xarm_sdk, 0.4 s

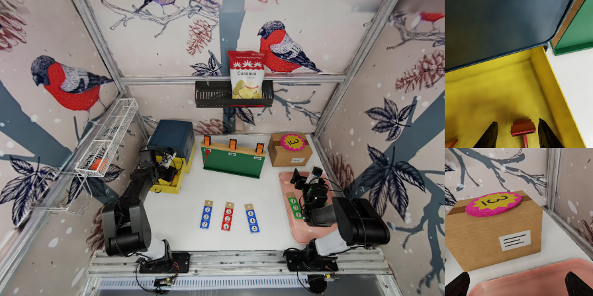R 362 -353 127, 97 -20 -15, -22 -97 -10, 96. L 384 313 131, 59 -28 -76, -43 -90 -1, 38. Camera -116 61 899, 64 0 -77, -1 -100 -1
right.set_servo_cartesian([361.6, -352.6, 126.9, -147.9, -79.7, -44.4])
right.set_gripper_position(850)
left.set_servo_cartesian([384.0, 313.2, 131.4, -179.5, -40.7, -25.8])
left.set_gripper_position(334)

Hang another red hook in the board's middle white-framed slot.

right.set_servo_cartesian([361.6, -352.5, 127.1, -147.9, -79.7, -44.4])
left.set_servo_cartesian([379.0, 311.8, 114.1, -179.8, -39.1, -25.6])
left.set_gripper_position(340)
